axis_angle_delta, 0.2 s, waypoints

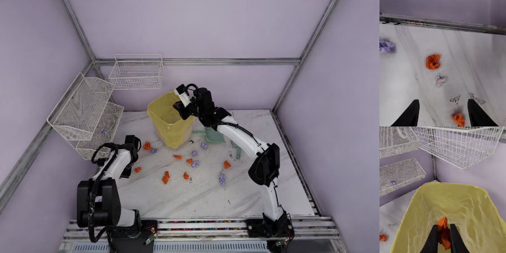R 476 118 321, 59 74 -34, 78 -62 1, 13. L 245 405 94, 5 53 -85, 100 4 9, 58. Camera -127 61 904, 63 -1 -78, -1 -100 0

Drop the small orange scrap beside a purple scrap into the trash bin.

right position: 1.9 0.4 2.8; rotation: 0.71 -0.62 -0.34 7.2; gripper: 0.0
left position: -1.5 1.1 -1.1; rotation: 0.34 0.88 0.35 6.8; gripper: 5.9
